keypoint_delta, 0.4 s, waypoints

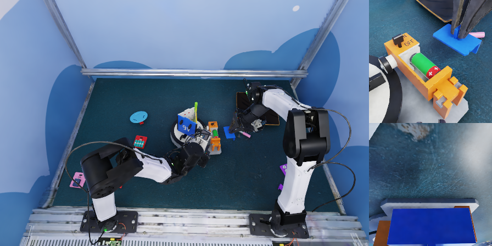R 205 766 489, -51 86 -7, 13 -1 -99, 5. L 88 763 409, 54 44 71, 80 0 -61, 9. Camera 847, 0 82 57, 100 0 0

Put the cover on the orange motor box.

R499502500496498501492498511 L500500500504499497497499503
